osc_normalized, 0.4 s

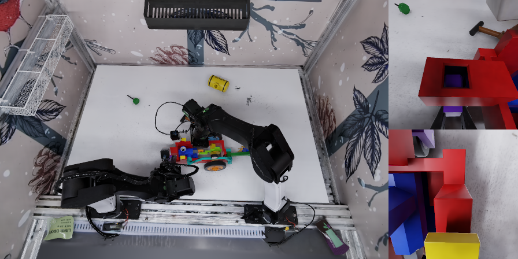R 268 -3 55, -1 23 -97, 99 10 1, 12. L 198 101 39, 87 6 -48, 9 -100 2, 17. Camera -100 -22 908, 45 3 -89, 4 -100 -1

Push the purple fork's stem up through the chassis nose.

[-0.002, 0.005, 0.011, -0.014, -0.007, -0.006, 1.00, 0.000, 0.013, 0.006, 0.059, -0.003, -0.001, 1.00]
